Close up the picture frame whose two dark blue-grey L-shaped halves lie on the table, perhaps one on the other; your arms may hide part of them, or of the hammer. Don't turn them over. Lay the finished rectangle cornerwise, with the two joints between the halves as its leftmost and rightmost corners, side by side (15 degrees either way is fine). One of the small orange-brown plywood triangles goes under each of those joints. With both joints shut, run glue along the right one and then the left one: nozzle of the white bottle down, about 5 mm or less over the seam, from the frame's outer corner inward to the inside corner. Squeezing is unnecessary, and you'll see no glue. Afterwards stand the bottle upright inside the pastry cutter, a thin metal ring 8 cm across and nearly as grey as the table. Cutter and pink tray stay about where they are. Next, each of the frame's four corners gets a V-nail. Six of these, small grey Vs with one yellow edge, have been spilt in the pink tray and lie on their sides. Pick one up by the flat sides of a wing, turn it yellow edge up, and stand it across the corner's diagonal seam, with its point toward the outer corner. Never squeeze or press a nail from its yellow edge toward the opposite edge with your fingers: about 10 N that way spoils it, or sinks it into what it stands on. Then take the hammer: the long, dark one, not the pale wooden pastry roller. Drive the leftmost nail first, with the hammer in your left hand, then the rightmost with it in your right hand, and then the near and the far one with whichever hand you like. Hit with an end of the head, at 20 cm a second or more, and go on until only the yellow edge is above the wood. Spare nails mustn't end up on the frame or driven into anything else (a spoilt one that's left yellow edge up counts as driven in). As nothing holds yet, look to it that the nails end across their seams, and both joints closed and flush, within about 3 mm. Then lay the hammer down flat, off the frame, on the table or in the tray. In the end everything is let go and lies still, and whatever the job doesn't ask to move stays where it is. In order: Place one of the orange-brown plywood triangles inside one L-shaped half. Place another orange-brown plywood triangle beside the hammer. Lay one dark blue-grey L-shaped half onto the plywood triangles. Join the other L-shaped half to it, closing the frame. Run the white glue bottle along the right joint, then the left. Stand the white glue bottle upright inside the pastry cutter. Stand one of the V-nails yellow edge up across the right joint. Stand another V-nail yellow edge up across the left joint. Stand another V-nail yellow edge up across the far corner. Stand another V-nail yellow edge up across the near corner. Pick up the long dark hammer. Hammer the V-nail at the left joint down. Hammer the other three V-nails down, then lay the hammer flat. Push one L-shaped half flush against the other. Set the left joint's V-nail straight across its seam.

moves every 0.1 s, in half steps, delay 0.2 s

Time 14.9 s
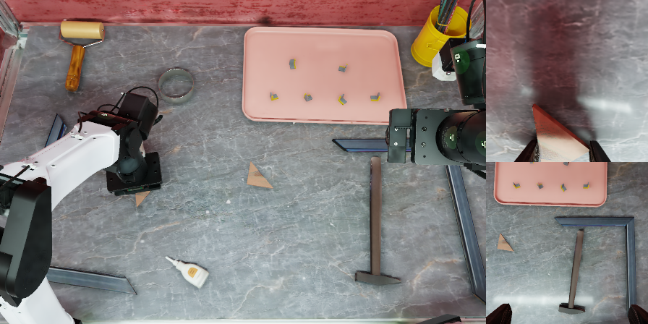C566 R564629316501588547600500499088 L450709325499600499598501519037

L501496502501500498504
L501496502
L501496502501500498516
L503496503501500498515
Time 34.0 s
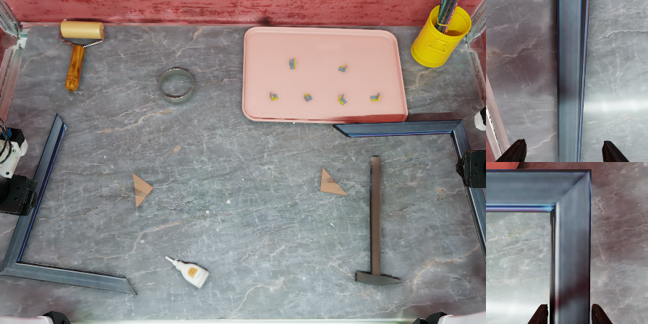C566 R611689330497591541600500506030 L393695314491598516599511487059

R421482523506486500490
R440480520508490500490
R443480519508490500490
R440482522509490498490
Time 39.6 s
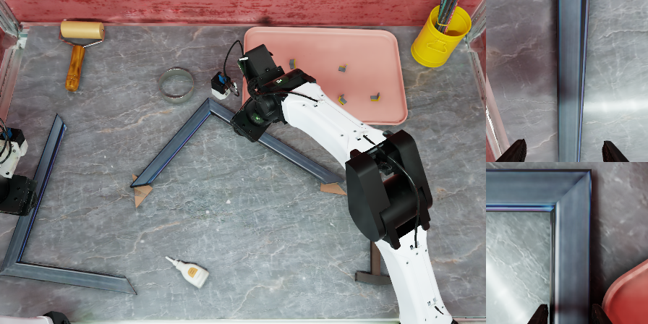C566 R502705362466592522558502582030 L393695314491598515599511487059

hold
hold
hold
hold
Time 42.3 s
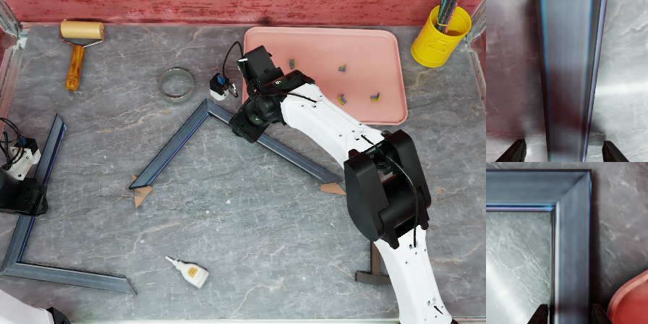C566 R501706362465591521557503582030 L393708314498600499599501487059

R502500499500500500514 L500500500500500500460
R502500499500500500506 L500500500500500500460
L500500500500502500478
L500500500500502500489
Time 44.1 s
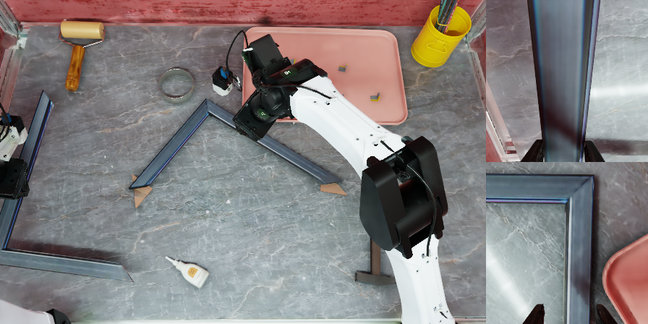C566 R505694356466592520556503583036 L396690316497600502599503489030

R575456457501498496500 L595498460497460497490
R553460467 L569496470499466498490
R551458469502496499500 L566496471501464498490
R555462468502496499500 L571498470501460498490
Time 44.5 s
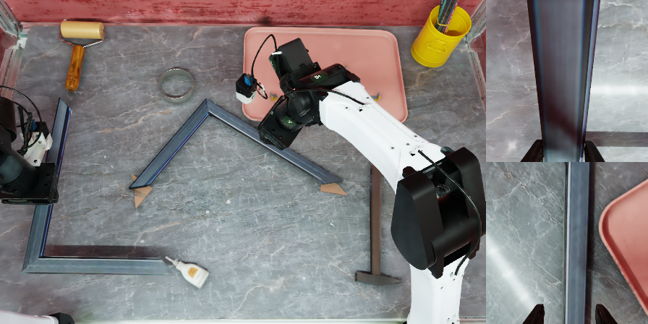C566 R517690349469593517556503583036 L411690312498600500600502501030

R569466455499496496500 L584498468501458498490
R557466466 L565496475502466499490
R555466466 L563498474502464499490
R557472460501496498500 L568500472502460499490
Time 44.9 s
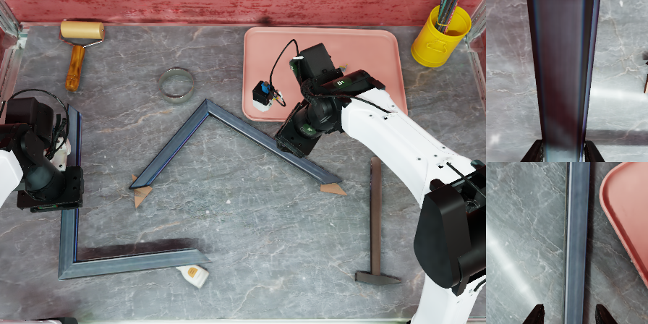C566 R525687344471594516555502584036 L423690310498600499599502513030

R570478451499496496500 L584500470502458499490
R554476465 L565498477503466497490
R554478465 L560498480503462497490
R558484458501496498500 L562500478503458497490
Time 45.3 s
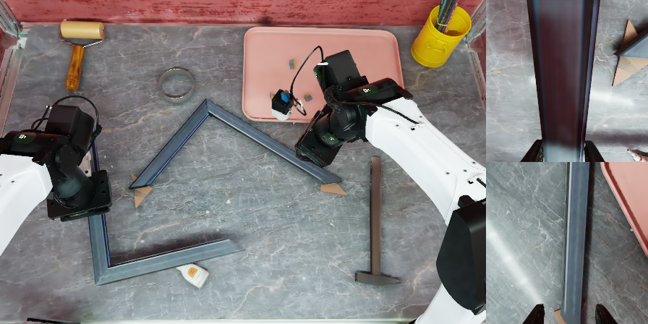C566 R534685338472595516554502584036 L435690307499600499597502525030

R570486451499496496500 L580502473502458499490
R554484463 L563500476502466499490
R552486463 L559502477502462499490
R556492458499496496500 L562502480501458498490
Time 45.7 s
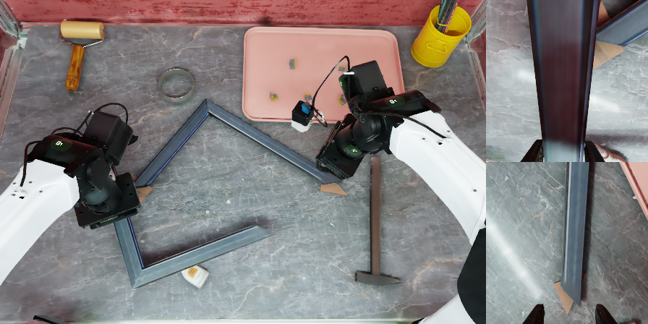C566 R543685332474595515553502585036 L447690304499600500593501538030

R569496449497496495500 L577504478501456498490
R553492461 L561504484501464498490
R553492459499494496500 L562500488502462499490
R557496454499494496500 L567496490504460499490
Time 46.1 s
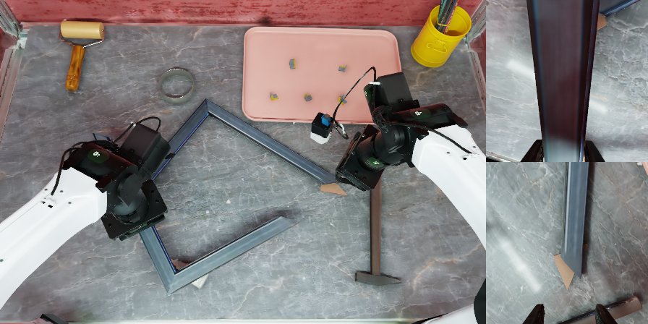C566 R552685326475596514553501585036 L458691300499600499587501550030

R569498447497496495500 L582496488504458499490
R554494457 L563498489502466499490
R529492473 L559498490502462499490
R509492484 L562498488502460499490
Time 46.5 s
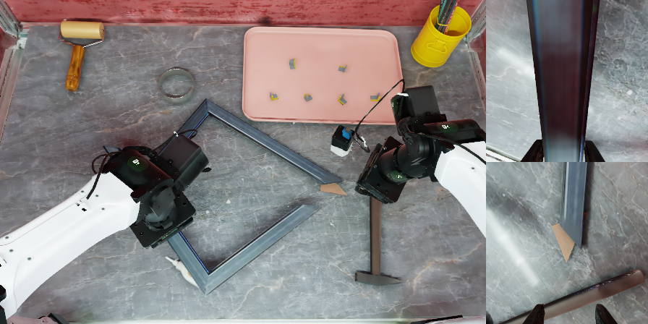C566 R561686321477596514552500585036 L470692298500600499579501561030

R504494487 L577498487502458501490
R504494487 L562500487502468501490
R504494487 L556512487502466501490
R504494487 L549520487502464501490
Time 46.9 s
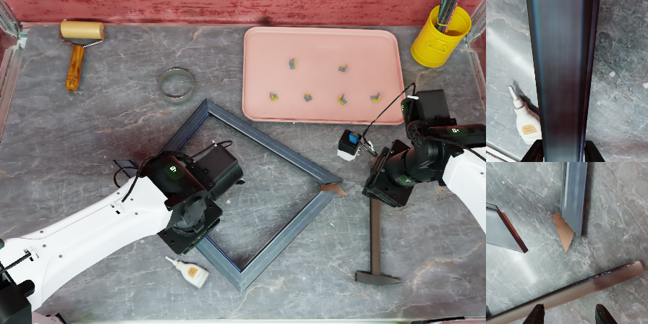C566 R563685320478596514551499586036 L481692296500600500570500572030

R503494488 L542518491502470501490
R504494493 L530528496504478501490
R501498496 L512534501504484499490
L503540505504490501490
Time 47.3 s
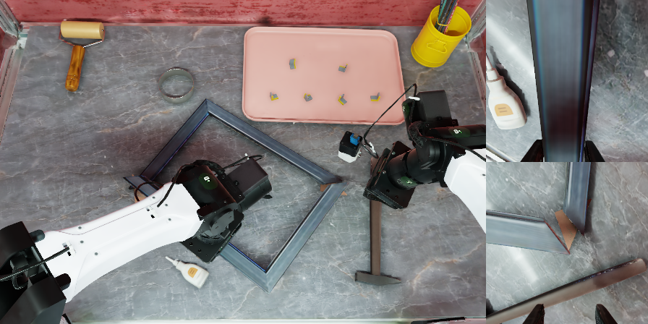C566 R563685319478597513550500586036 L489696294500600499560501580030

L496540499501494502490
L492538498501496504490
L492532498
L491528495
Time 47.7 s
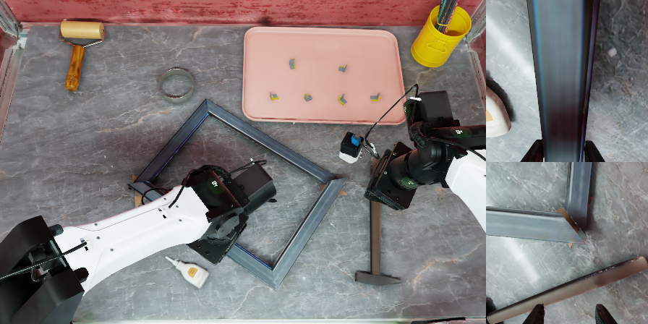C566 R563685318478597513551500586036 L491701295501600500557500582030

L491526495
L489526495
L489526495
L487524494
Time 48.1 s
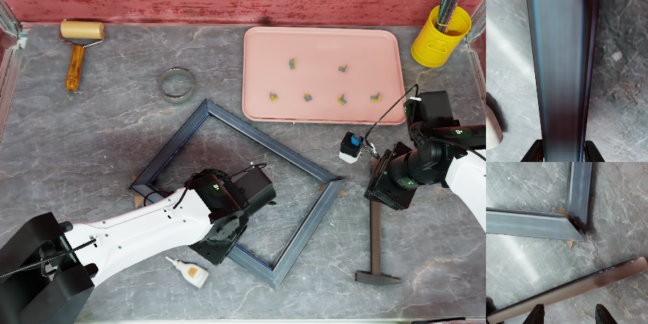C566 R563685318477597513551500586036 L492704295501600500557499582030

L487518494
L489512495
L487510494
L486508492501496504490
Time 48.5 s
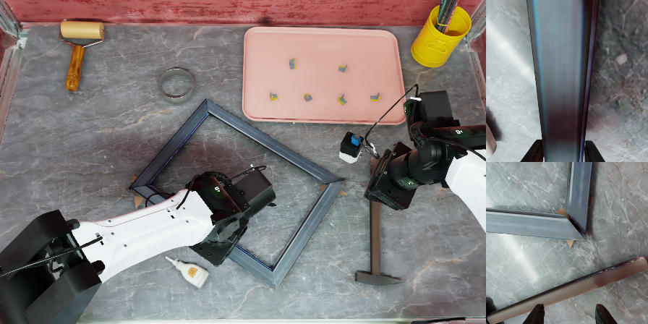C566 R563685318477597513551500586036 L492706295502600501557499582030

L486508492500496506490
L486508492500496506490
L490504493
L491502495
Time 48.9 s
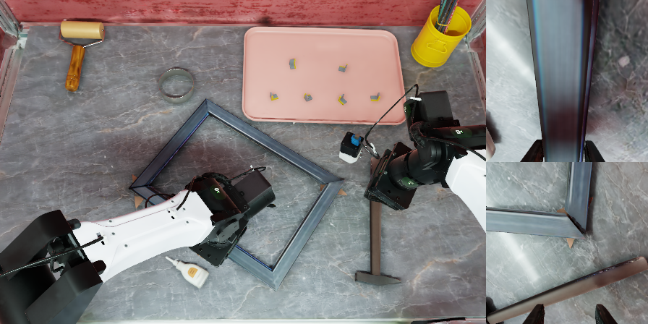C566 R563685318477597513551500586036 L492707295501600501556499583030

L493502496
L496500499
L499498498
hold
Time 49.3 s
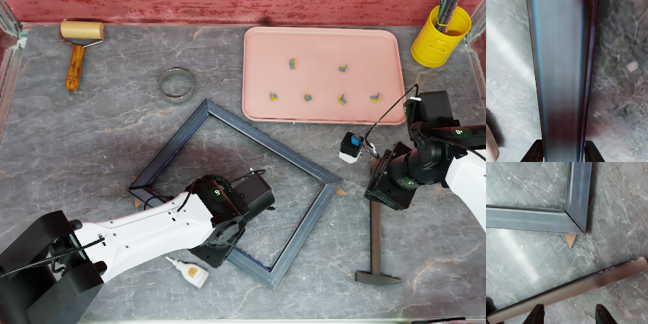C566 R563685318477597513551500586036 L491708295499600501555499583030

hold
hold
hold
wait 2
L501498504501502498490
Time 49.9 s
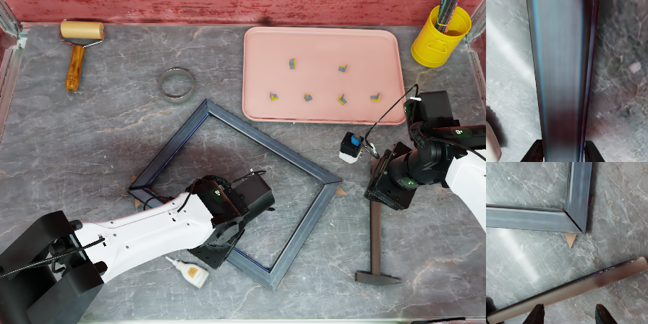C566 R563685318477597513551500586036 L490708294499600501555500583030

L502498507
L502498507
L502498509
L502498509
L501498511
L504498509
L503498511
L503498511
L503498511
L503498511
L503498511
L503498511
L506498508
L505500504
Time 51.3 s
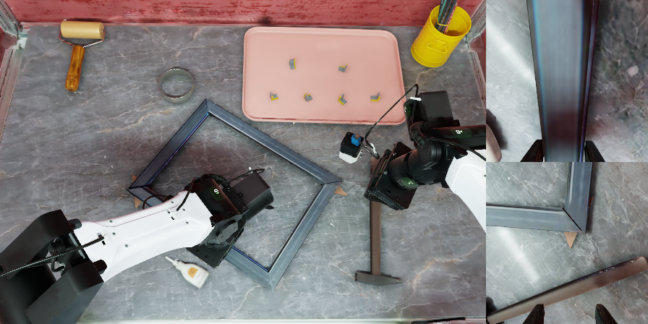C566 R563685318477597513551500586036 L490707295499600501556500583030

hold
hold
hold
hold
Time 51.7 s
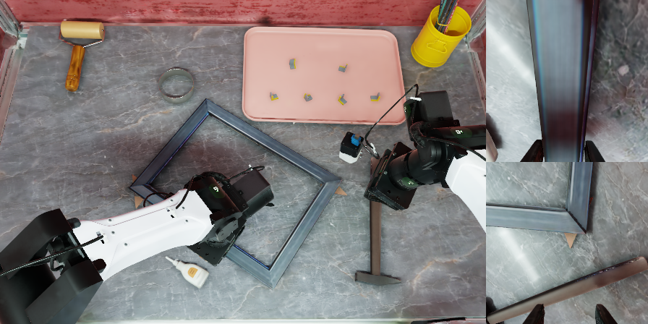C566 R563685318477597513551500586036 L490707296499600501556499583030

hold
hold
L502500501
L501500502
hold
hold
L501500502
L501498504
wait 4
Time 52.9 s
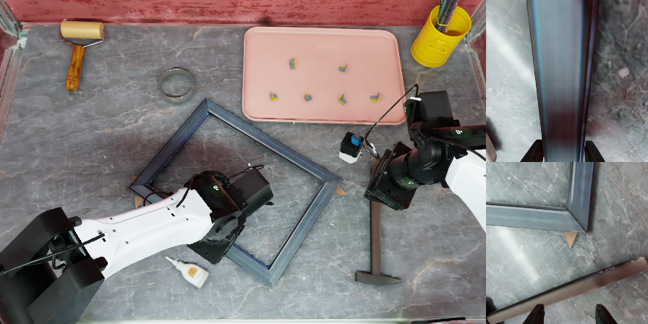C566 R563685318477597513551500586036 L490707296500600501556499583030

hold
L500500500500502500523
L500500500500502500523
L500500500500502500516
L497502497
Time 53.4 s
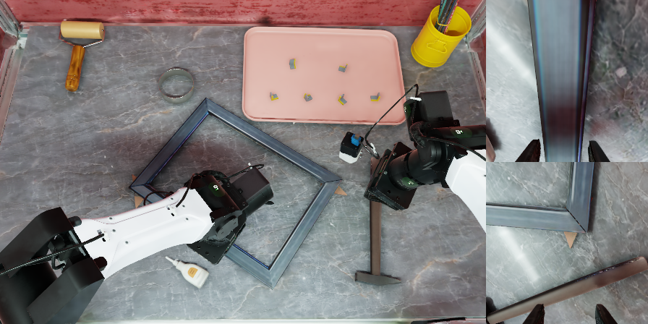C566 R563685318477597513551500586036 L491707297500600501557499582044

L497502497
L497502497
L497468497
L497436497
L495416495497508503500
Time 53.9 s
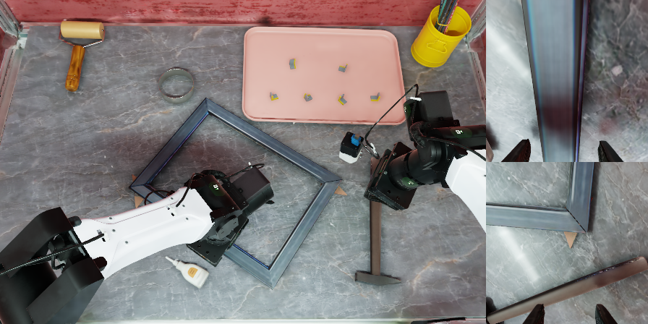C566 R563685318477597513551500586036 L491707297500600502557499582052

L492410491497514503500
L483436480494534507500
L477464473491552510500
L476484468488564511500
